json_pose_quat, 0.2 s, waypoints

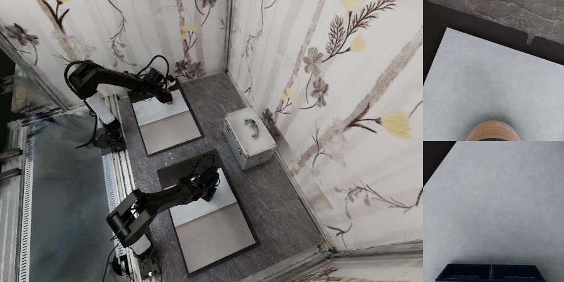R 334 -168 24, 32 23 -92, 57 -82 -1, 58. L 343 419 50, 53 17 -83, 32 -95 0, 45. Camera 229 -466 1012, 20 46 -86, 92 -40 0
{"right": {"position": [0.334, -0.168, 0.024], "rotation": [0.064, -0.935, -0.293, -0.190], "gripper": 0.058}, "left": {"position": [0.343, 0.419, 0.050], "rotation": [0.045, -0.944, -0.153, -0.290], "gripper": 0.045}}

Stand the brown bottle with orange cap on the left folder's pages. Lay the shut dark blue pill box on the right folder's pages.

{"right": {"position": [0.334, -0.170, 0.022], "rotation": [0.058, -0.938, -0.285, -0.188], "gripper": 0.086}, "left": {"gripper": 0.074}}
